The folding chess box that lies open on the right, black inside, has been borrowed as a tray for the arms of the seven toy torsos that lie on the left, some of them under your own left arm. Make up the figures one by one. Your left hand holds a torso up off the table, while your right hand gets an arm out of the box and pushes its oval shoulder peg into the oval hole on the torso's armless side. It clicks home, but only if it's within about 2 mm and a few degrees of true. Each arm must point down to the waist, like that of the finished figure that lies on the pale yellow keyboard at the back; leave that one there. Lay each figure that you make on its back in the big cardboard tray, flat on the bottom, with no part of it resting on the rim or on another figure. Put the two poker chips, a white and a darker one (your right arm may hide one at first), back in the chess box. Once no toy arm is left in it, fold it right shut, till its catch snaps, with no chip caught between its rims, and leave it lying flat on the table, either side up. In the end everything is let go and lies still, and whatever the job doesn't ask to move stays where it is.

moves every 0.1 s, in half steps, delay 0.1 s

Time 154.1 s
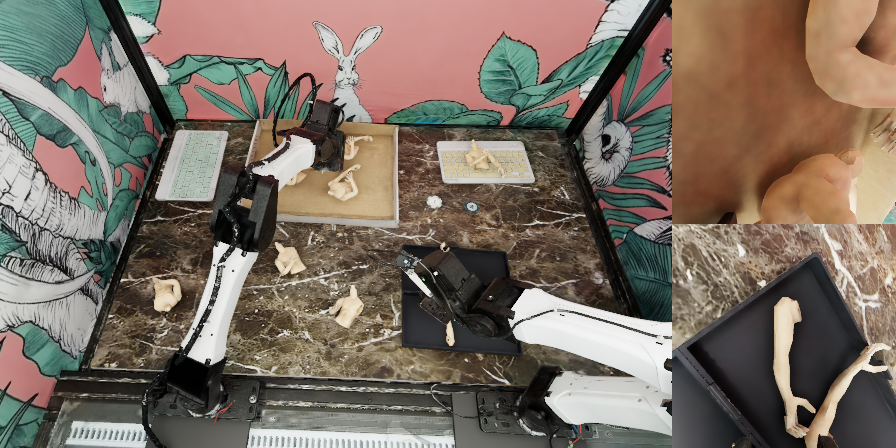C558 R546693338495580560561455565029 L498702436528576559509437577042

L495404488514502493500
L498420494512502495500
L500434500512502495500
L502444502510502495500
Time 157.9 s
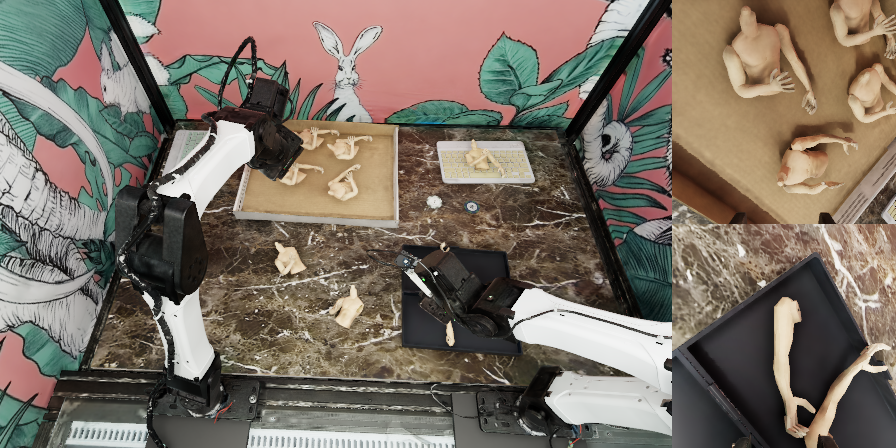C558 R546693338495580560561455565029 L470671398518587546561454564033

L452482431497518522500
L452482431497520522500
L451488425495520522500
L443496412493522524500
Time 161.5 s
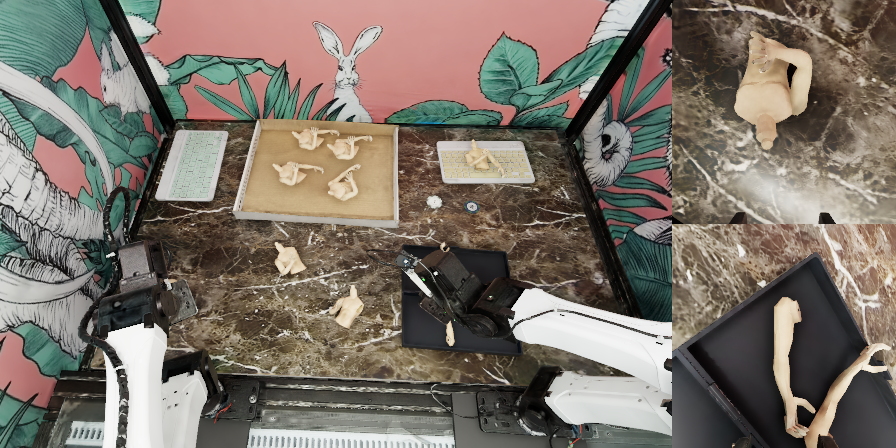C558 R546693338495580560561455565029 L415685322473589536589509546033

L484512499505494508500
L484508501505494508500
L488504501506496506500
L488500503506496506500
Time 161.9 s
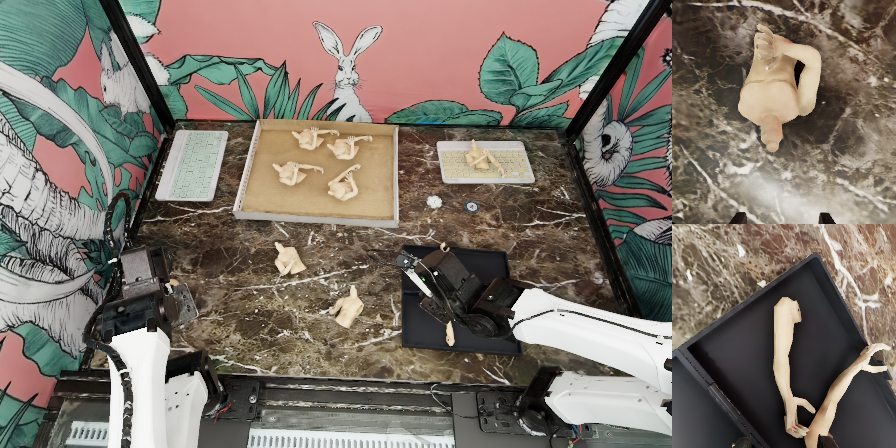C558 R546693338495580560561455565029 L414688321471589536588510547033

L490498503506496506500
L492498503504498504500
L492498501504498504500
L494498502
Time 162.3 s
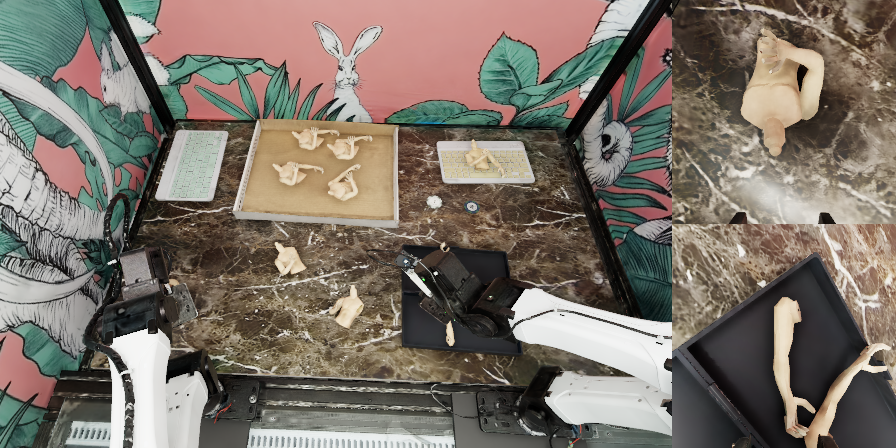C558 R546693338495580560561455565029 L413687322470588537588510547033

L494500500
L496500500
hold
hold
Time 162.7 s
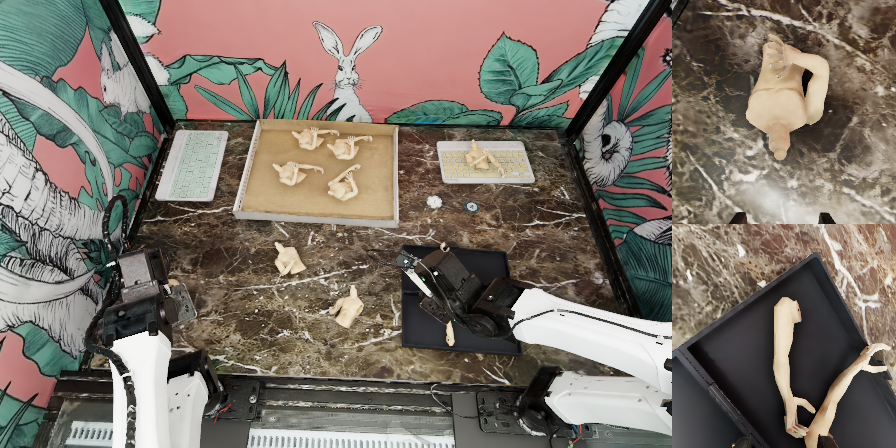C558 R546693338495580560561455565029 L413687322469587538587510548033

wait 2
R497496512500506500500 L496512506
R493490524500512500500 L491524513
R490512539500514500500 L485544523
R497540542498514498500 L482550529
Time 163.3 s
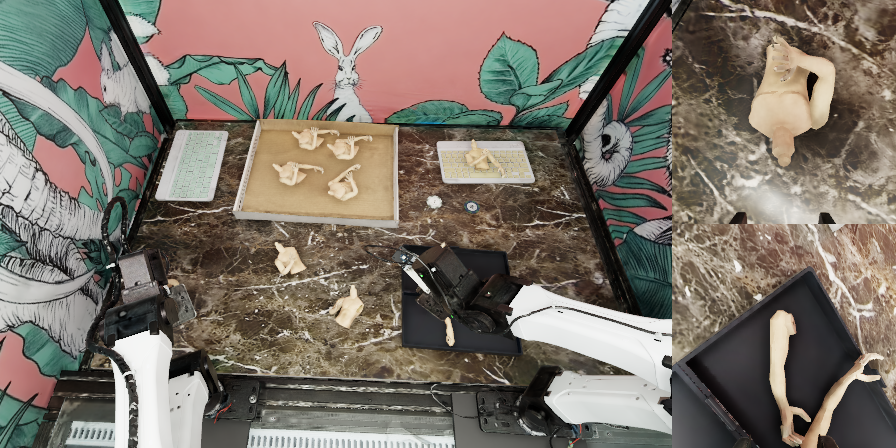C558 R544691340494579561562455564029 L411690322468587537586511549033

R506556536496512498500 L484546533
R506552528500510500500 L488534535506504500500
R503544522 L490524535508504501500
R503542514 L492520530508504499500
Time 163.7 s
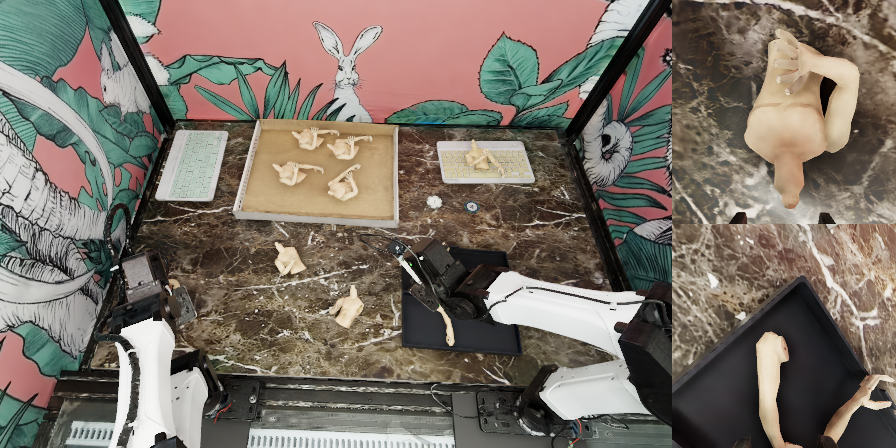C558 R543697346499579561565455561029 L409698324467588534586513549033

R508544506 L493518524508502499500
R510542503 L497516520506504498500
R510540499 L499514518504504498500
R510538499 L499514516504504496500
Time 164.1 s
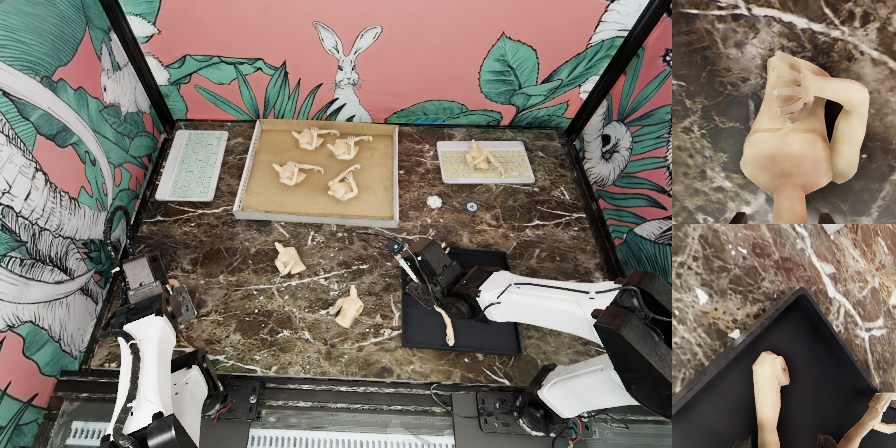C558 R543701348498578562567454559029 L407701327466587536586513549033

R510538499494498498500 L501510512
R510538499494498496500 L503506510
R510534497494498496500 L505504508
R509530491494498496500 L508504506
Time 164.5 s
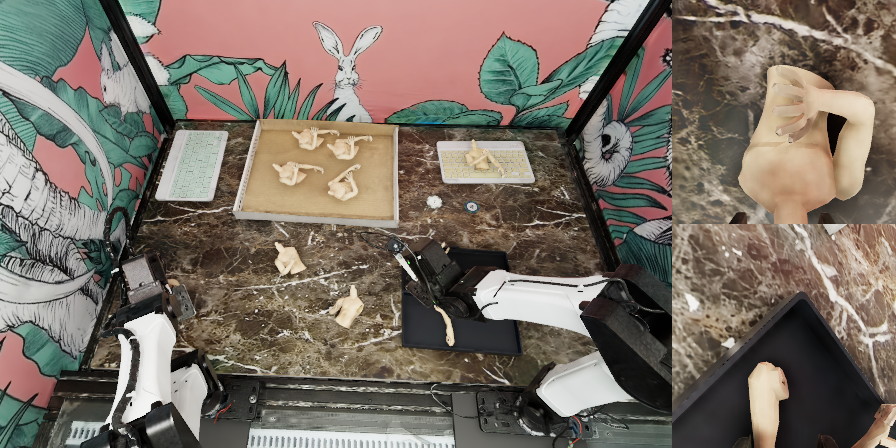C558 R543703350498578563567454559029 L406702328466586537586513550033

R511526489494500498500 L508504504
R511526487492500498500 L508504502
R513528487492500496500 L508504502
R513528487492500496500 L506504502
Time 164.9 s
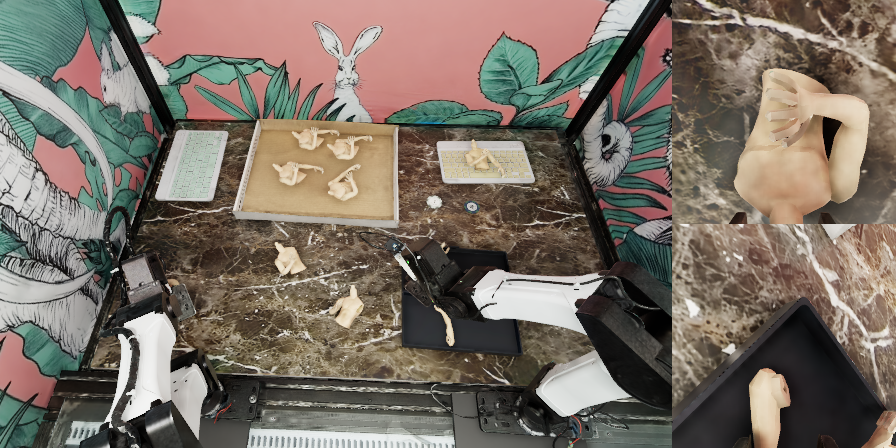C558 R543703350498577563567454559029 L406702328467587537586512549033

R511524487492500496500
R506514492
R502504496
R502504498
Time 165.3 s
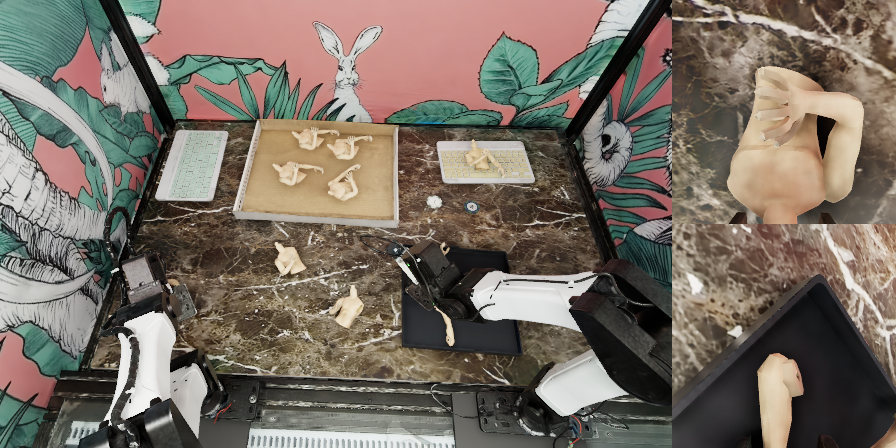C558 R544706349499579561566455560029 L407703328468587538587511548033

R502504498
R502504498
R502504498
R502504498
R502502498
R502504498
R502504498
R502502498
R500506496500500498471 L500500500500500500467
R500510496500500498471 L500498500500500500467
R498506496500500500489 L500498500500500500487
R498506496500500500491 L500498500500500500487
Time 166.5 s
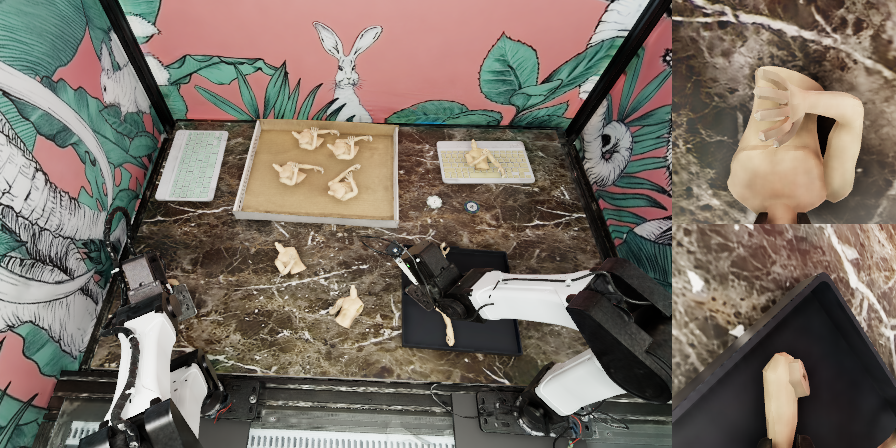C558 R544706349499579561566455560011 L407703328468587538587511548014

R498504494500500500491 L500498500500500500487
R498504494500500500491
R498506494
R500506494
R500504494
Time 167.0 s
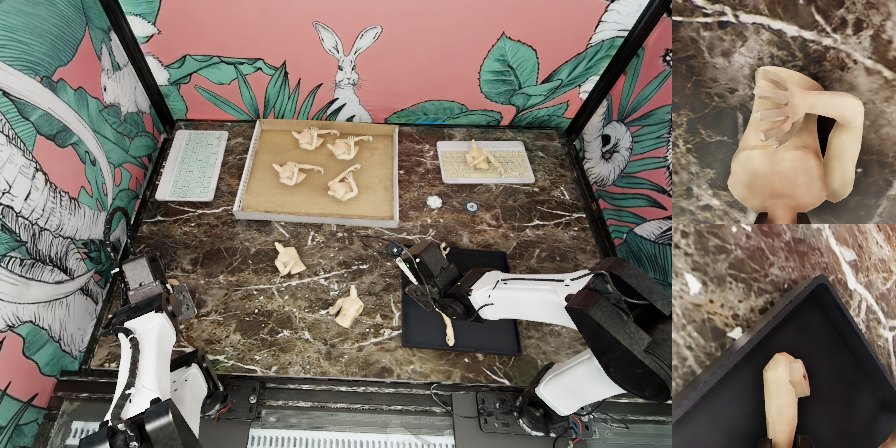C558 R544706349499579561566454560011 L407703328468587538587511548014

R502504494
R502506494
R502506494
R502504494
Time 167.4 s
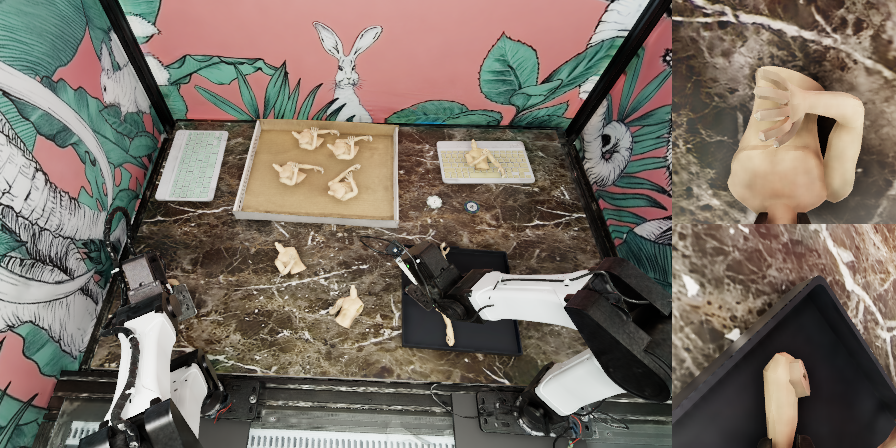C558 R544706350500578562566454559011 L407703328468587538587511548014

R502504494
R502504494
R502504494
R502504494
R500480496 L502478502
R498456498 L504456506500500498490
R484428497497490514491 L526434532507506484490
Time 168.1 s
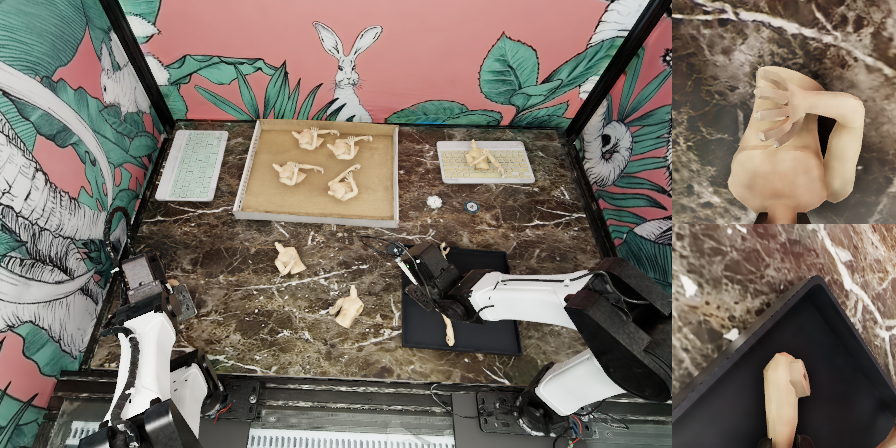C558 R545706349500579562566454559011 L407702328469588536587511548014

R466402500502482528491 L549420557514512473490
R449398509509476541491 L568432566516516465490
R439406518517472543491 L576450561512514461490
R445426521518474537491 L567470544508510464490
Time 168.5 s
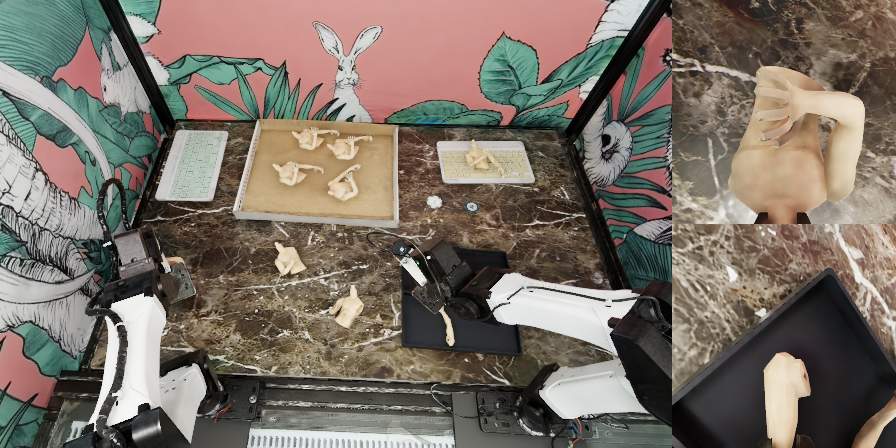C558 R543700344489582556567464565011 L413690336480588544591499542013

R445436519520472537491 L567468542506510462490
R443432518524470540491 L569460546508510462490
R444424525528474540491 L565460548510510467490
R438414528531472542491 L571460547508512464490
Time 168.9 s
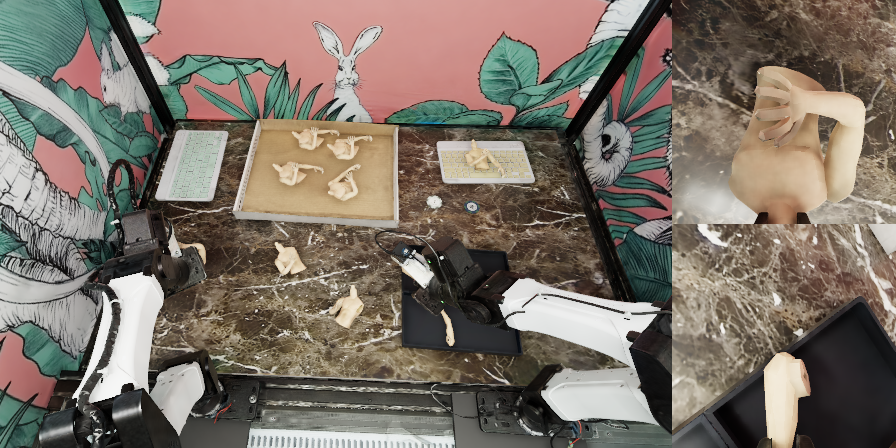C558 R539699342473581552564475573010 L423686342498589545592483537013

R436410532535470544491 L575460545506512462490
R440412532536470540491 L572462541506512464490
R440408532540468541491 L576458539504512464490
R436400532542466541491 L580456537502512462490
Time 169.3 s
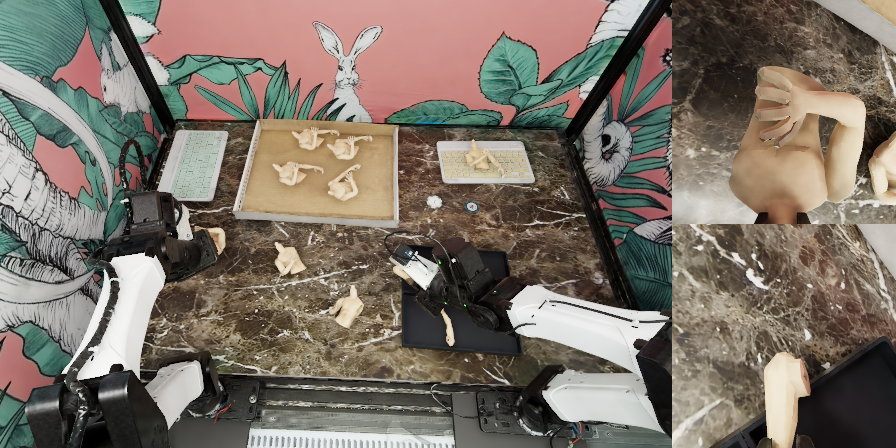C558 R534696341456574550559482579010 L433682348515588546590468530013

R440400532542470539491 L574458535502512464490
R438394534546468539491 L578456531500512462490
R438392534548468539491 L582454527498512462490
R446398533546470535491 L577456525498512464490
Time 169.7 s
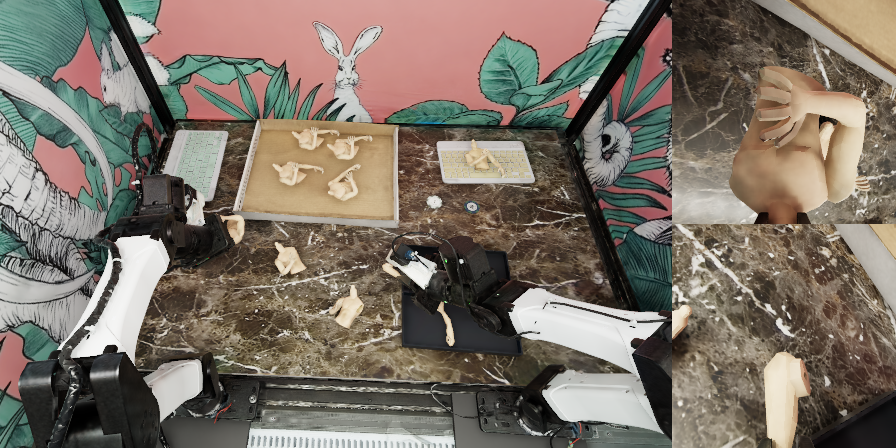C558 R528692341440564548551484584010 L443677353532584543585455526013

R446402533548468535491 L581454523496514464490
R446402531550466533491 L583454519492514461490
R452406531548470531491 L579456515492514465490
R452402529552468531491 L581454511490514463490
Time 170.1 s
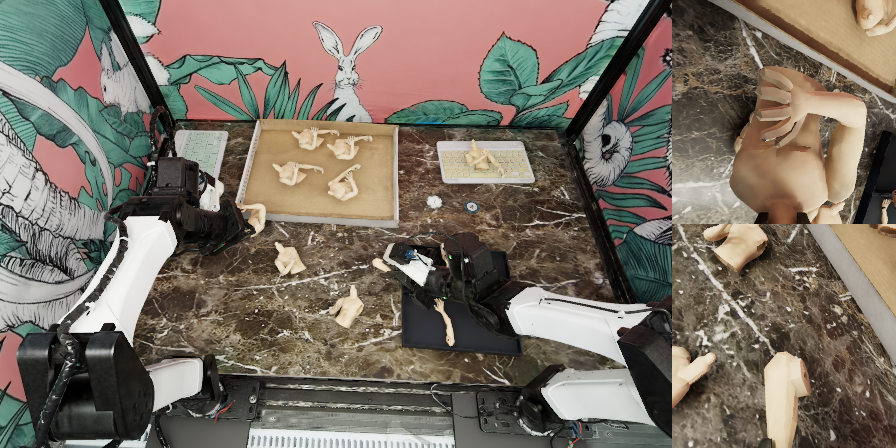C558 R522688342428553544542483589010 L455671356547579538579443522013

R452400531556468532491 L586452507488516461490
R458406527554470529491 L576456507490514465490
R458406527556470530491 L580452505488516463490
R460402528560468530491 L584448499484516463490
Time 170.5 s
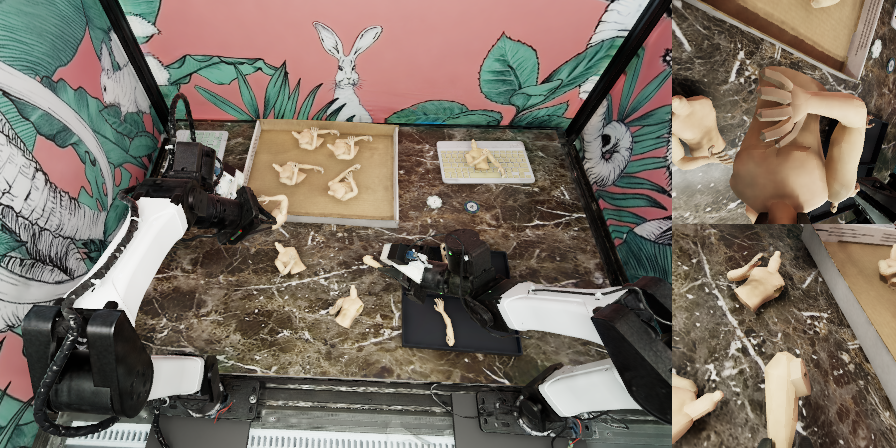C558 R517685343418541539532478592010 L466666358561573530571433520013

R464406528556472528491 L576452501486516467490
R466406526560470528491 L580452495484518465490
R464402528566468530491 L581450491480518465490
R468404528564474528491 L571456490482516469490
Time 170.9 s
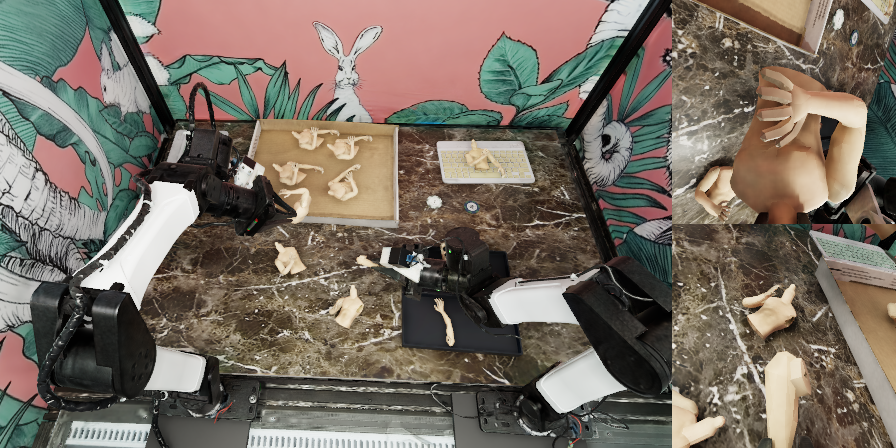C558 R513684343410531531522471593010 L476661358572566520563425521013

R470408524566472528491 L575450489480518467490
R473410520570470528491 L577448483476520464490
R479416523564476526491 L567454486480518469490
R483424517566474526491 L571452480478520469490
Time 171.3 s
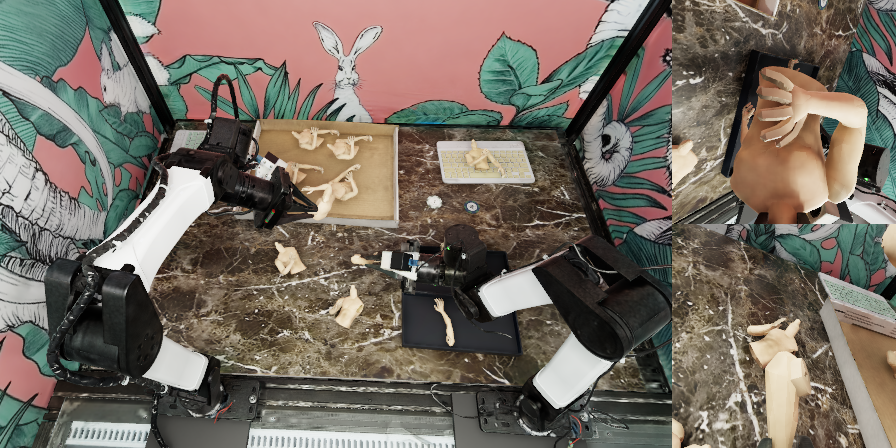C558 R510683344405520523513460591010 L487655357581558507555420523013

R485426509570472526491 L574448475474522468490
R487430511565476524491 L564454478478518473490
R491444517565478522491 L560466472478518473490
R492452526563480522491 L550478467478516475490
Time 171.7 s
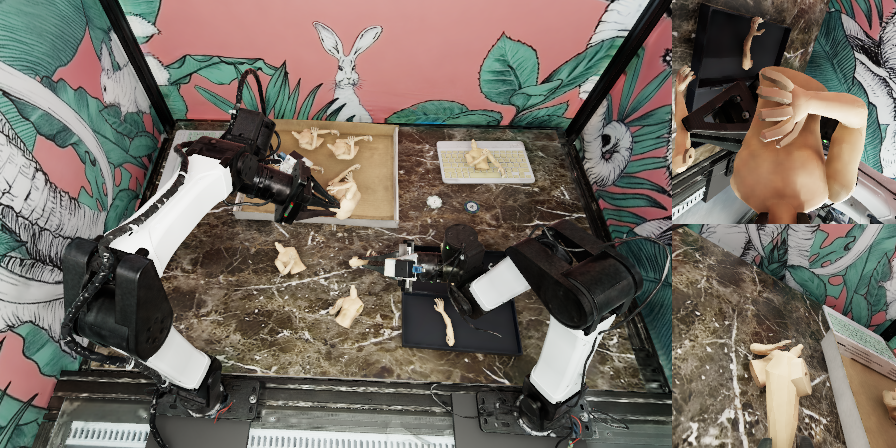C558 R509682344401511513506448585010 L497650354587549494548417527013

R494460530559482522491 L550484471479516477490
R496446530551488517491 L537494478485514481490
R496426526545492515491 L521502485491508485490
R496416526541496515491 L511506491495506488490
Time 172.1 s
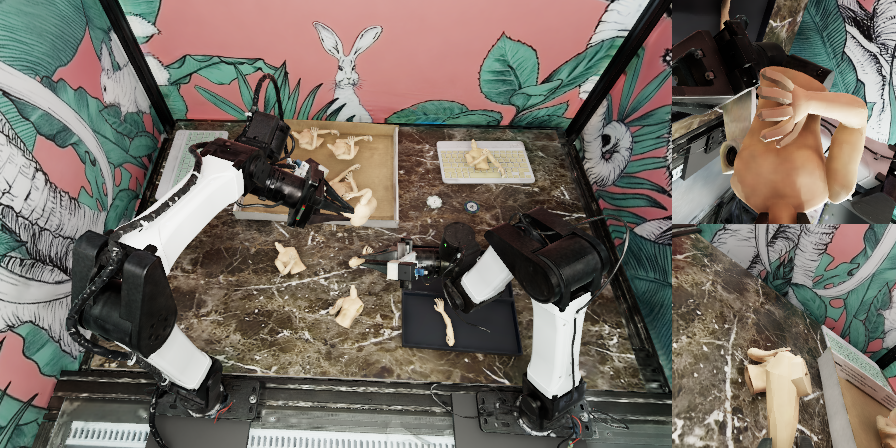C558 R508684346400505506502440580010 L503649350590542486544416532013

R498418526537500512491 L509508491497504490490
R500420526533502512491 L509502491499504490490
R500428526531502510491 L509498491499504490490
R500430528529502510491 L509496491501506490490
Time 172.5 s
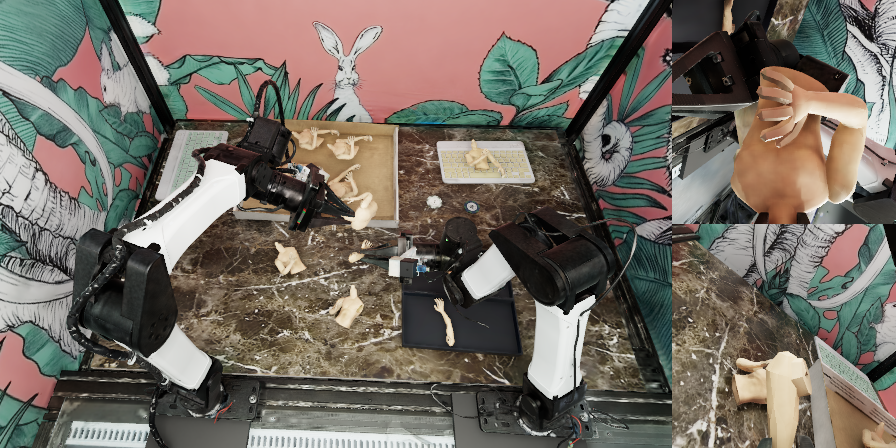C558 R508680347400503504502436577010 L503652350590541485544417534013

R498430528527502510491 L509496489501506490490
R498426528527502510491 L507498486501506490490
R498430526529502510491 L507498486501506492490
R500434524529502510491 L507492488501504492490
